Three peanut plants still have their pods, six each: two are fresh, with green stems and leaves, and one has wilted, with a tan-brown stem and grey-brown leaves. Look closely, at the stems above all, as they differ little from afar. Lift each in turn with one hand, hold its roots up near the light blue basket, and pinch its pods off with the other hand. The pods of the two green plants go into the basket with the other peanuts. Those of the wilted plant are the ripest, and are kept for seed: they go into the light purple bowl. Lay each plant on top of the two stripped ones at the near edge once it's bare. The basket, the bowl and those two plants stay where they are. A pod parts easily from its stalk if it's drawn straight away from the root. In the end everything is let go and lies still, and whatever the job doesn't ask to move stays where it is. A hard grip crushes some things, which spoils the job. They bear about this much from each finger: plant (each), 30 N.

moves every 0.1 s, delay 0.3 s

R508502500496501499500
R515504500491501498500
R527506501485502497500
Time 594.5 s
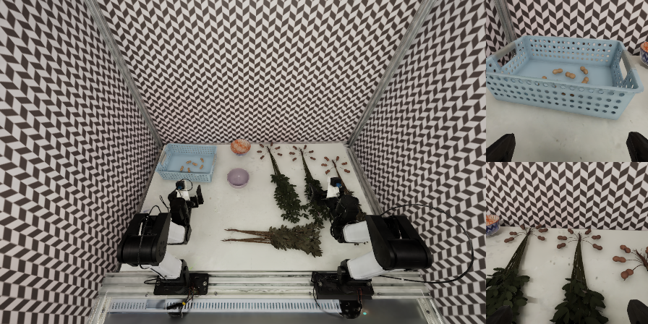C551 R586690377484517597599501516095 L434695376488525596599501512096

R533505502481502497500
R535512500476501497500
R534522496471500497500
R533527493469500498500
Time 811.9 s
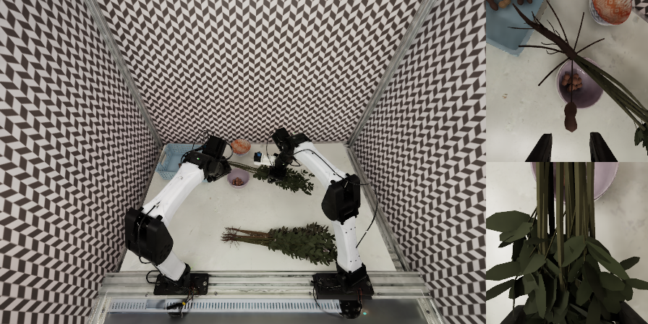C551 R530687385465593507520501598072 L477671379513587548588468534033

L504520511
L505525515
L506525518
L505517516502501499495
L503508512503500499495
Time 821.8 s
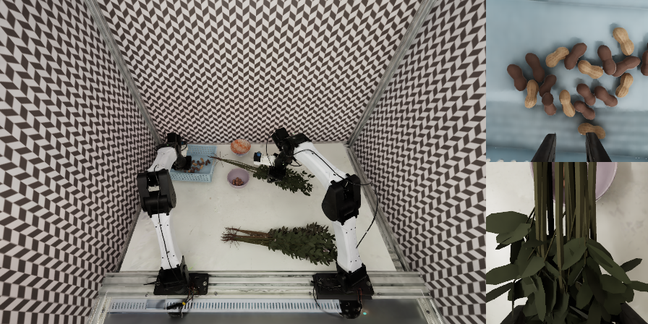C551 R529687385465593507521500598071 L424705411502594534600499497026

L531471473508522499495
L532471472509522498495
L531470470509521498500
L531469469509521498493
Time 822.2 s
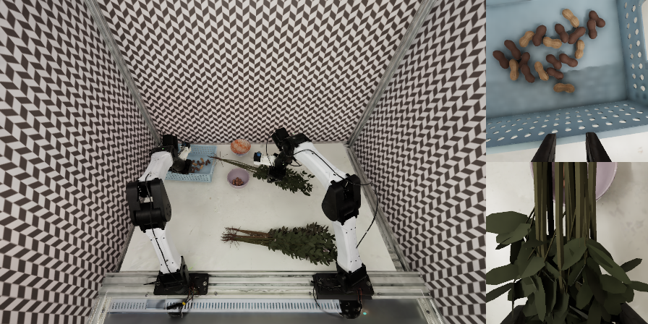C551 R529687385465593507521500598071 L431695399510592537597499477025

L531470470509521497495
L532474467508522497500
L533477464507522497493
L533479462506521497495
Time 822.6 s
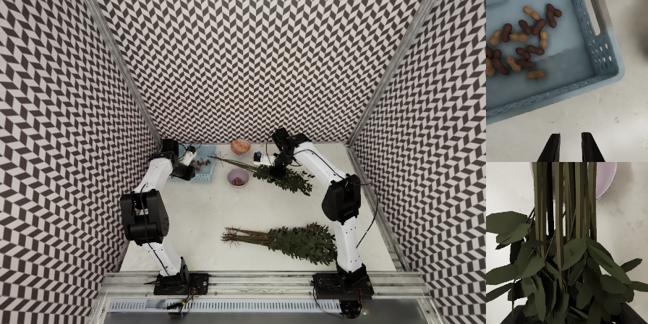C551 R529687385465593507521500598071 L439689389518590539592499460018

L533479461506521496500
L533480461506521496496
L533482459505521495500
L533484459505521495500
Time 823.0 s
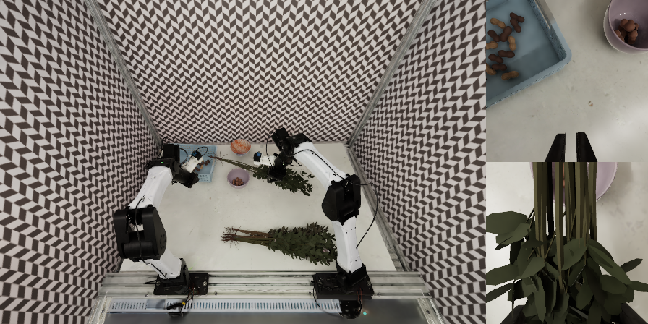C551 R529687385465593507521500598071 L447685378527588539583499445010

L533486458505522495500
L533488457505522495500
L532489458504521495500
L532493459504521494500
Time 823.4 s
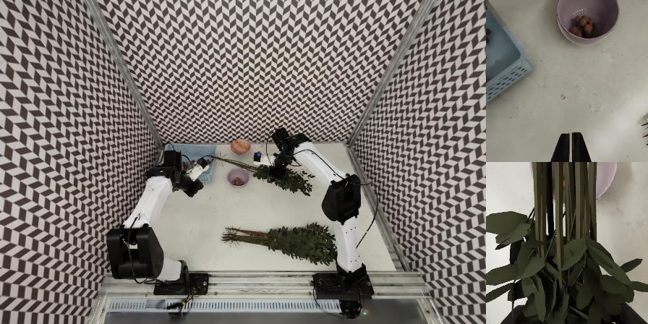C551 R529687385465593507521500598071 L455681367536586537573499431003

L532497458504521494500
L530500460503520494500
L530506462503520494500
L529510465504520494500
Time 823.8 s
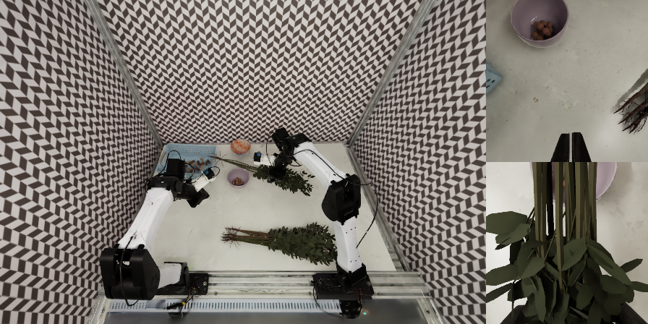C551 R529687385465593507521500598071 L464680355545583532559499419003

L528515466504520493500
L525517474505518493500
L522516482506515493500
L519514488506513493500
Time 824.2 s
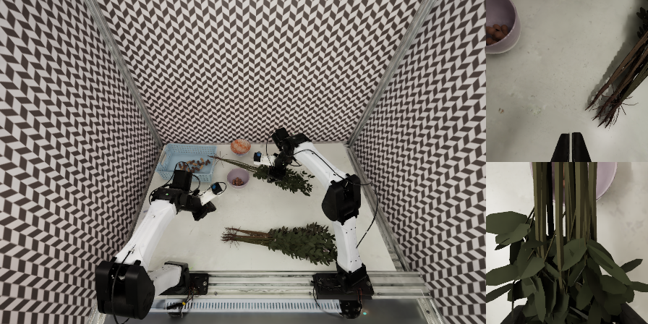C551 R529687385465593507521500598071 L471685342552582523544497410003

L517510492507512494500
L514503496507510494500
L513501498507508494500
L512501498506507494500
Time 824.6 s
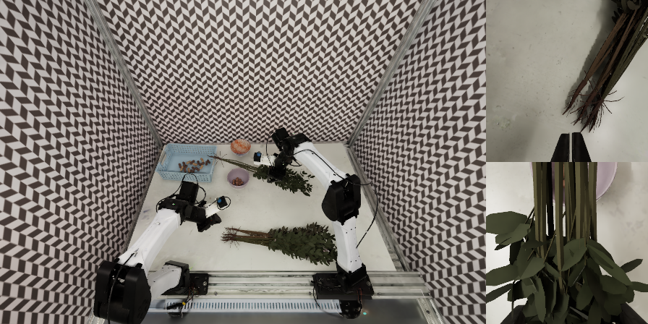C551 R529687385465593507521500598071 L476694335557581515533495406003

L511502497505507495500
L510501497504506495500
L510500498504506495500
L509501497503506496500
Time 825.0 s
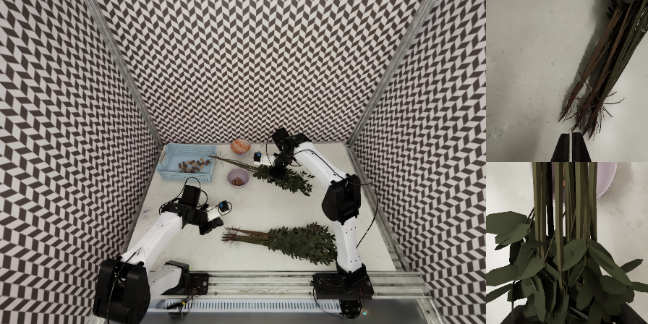C551 R529687385465593507521500598071 L478698334559579515528496404003

L509502497503506496500
L509500497503506496500
L508498497502505496500
L508496498502505496500
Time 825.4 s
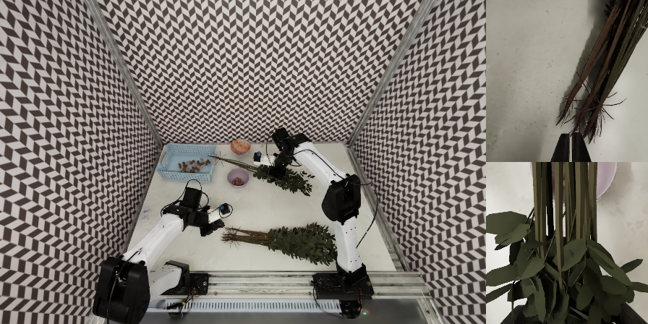C551 R529687385465593507521500598071 L479700333560579515526498404003

L507495499502504496500
L507495498502504496500
L507495498501504496500
L505496497501504497500
